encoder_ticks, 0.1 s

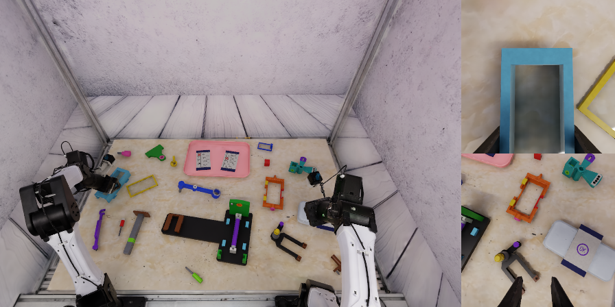R joints -15 57 55 -59 -18 -27, 246 -325 195, 55 14 -82, 25 -97 0, 26. L joints 24 122 85 -31 20 39, 460 445 29, 46 -17 -87, -34 -94 0, 60. Camera -133 -67 892, 66 0 -75, 0 -100 0
1873,2694,2672,1380,1848,1746,26,2325,3441,3010,1696,2276,2493,60

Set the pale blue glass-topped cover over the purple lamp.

1873,2694,2672,1380,1848,1746,26,2326,3440,3013,1698,2278,2494,18
